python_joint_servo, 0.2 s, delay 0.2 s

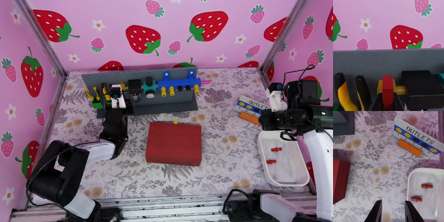R joints -6 65 78 -74 -3 -6, 254 -328 263, 50 -1 -87, -1 -100 0, 32. L joints -23 94 36 60 -26 2, 439 196 213, 100 4 0, 4 -100 -3, 10. Camera -90 42 874, 55 -4 -84, -5 -100 1
right.servo_j([-0.111, 1.133, 1.354, -1.297, -0.046, -0.110])
right.gripper.move(0.032)
left.servo_j([-0.404, 1.634, 0.624, 1.039, -0.445, 0.037])
left.gripper.move(0.010)

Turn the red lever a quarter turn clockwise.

left.servo_j([-0.431, 1.652, 0.634, 1.045, -0.482, 0.408])
left.gripper.move(0.004)
